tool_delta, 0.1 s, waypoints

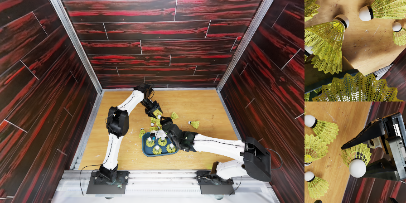R 60 692 395, -30 47 83, -30 -87 38, 64. L 31 743 485, 62 74 -25, 77 -52 37, 53. Camera 884, -2 77 63, 100 2 0

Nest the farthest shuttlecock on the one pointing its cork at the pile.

R503505508499500501501 L500500500501501500494
